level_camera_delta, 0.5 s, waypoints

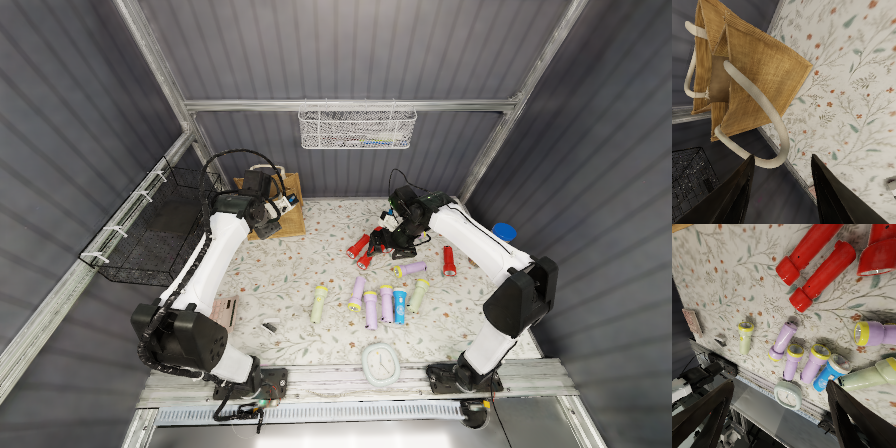R 145 607 367, -41 91 -4, 90 41 13, 91. L -224 541 450, -14 82 55, 55 53 -65, 55. Camera 796, 0 78 63, 100 0 0

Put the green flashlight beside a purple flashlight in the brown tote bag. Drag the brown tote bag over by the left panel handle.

R451524478492503493484 L500500500500500500499
